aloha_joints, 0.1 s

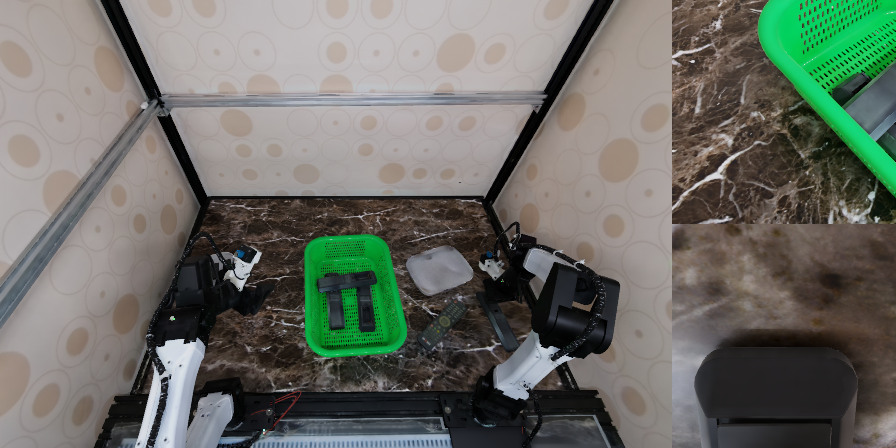R joints -23 101 62 -48 -2 -33, 287 -422 35, 5 2 -100, 17 -99 -1, 27. L joints 7 45 44 -41 32 27, 248 245 223, 68 -46 -57, -56 -83 0, 72. Camera -129 65 881, 65 -1 -76, -1 -100 1
[0.118, 0.794, 0.763, -0.720, 0.558, 0.469, 0.77, -0.407, 1.762, 1.076, -0.834, -0.035, -0.577, 0.29]

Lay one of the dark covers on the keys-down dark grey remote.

[0.117, 0.794, 0.763, -0.720, 0.558, 0.469, 0.78, -0.407, 1.762, 1.076, -0.834, -0.035, -0.577, 0.22]
